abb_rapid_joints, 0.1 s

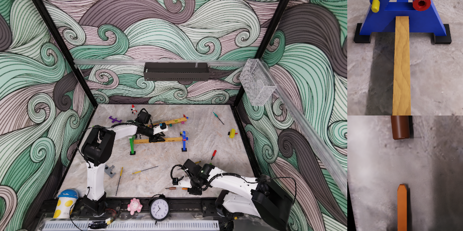R joints 51 67 26 -40 -8 -35, 97 -150 20, 1 21 -98, 100 -5 0, 31. L joints -24 121 80 -20 43 50, 385 4 71, 4 -77 -64, -100 -6 1, 36. Camera -134 -53 896, 65 -1 -76, 0 -100 1
T_ROB_R: MoveAbsJ [51.1,67.3,26.1,-39.6,-7.9,-35.3], vmax, fine, tool0;
T_ROB_R: g_MoveTo 30.9;
T_ROB_L: MoveAbsJ [-23.5,121.2,80.3,-20.5,43.1,50.5], vmax, fine, tool0;
T_ROB_L: g_MoveTo 36.1;

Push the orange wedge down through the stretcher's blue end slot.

T_ROB_R: MoveAbsJ [51.6,67.5,25.0,-38.6,-7.3,-34.4], vmax, fine, tool0;
T_ROB_R: g_MoveTo 30.7;
T_ROB_L: g_MoveTo 36.6;
